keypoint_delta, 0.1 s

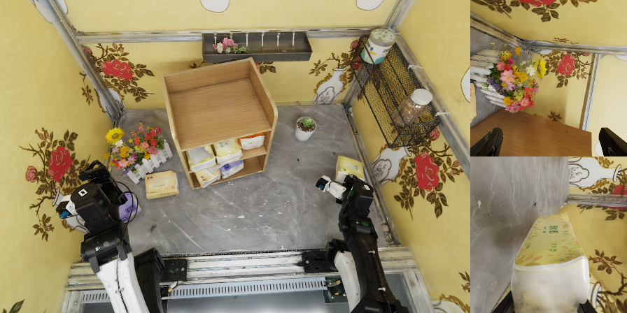R 424 836 389, 31 45 84, 15 -89 42, 44. L -370 644 313, -41 36 84, -16 -93 32, 88. Camera 977, 0 86 51, 100 0 0

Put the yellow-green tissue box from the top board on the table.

R531544509495487511490495503 L500500500500496502501504499
